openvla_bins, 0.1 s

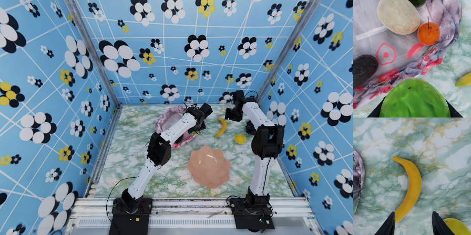R 359 8 983, -2 35 94, 98 19 -5, 47. L 119 72 932, 6 32 94, 96 -29 4, 62. Camera 888, -1 -64 -77

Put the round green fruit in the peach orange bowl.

128 128 128 128 128 128 132 133 134 120 129 131 132 57
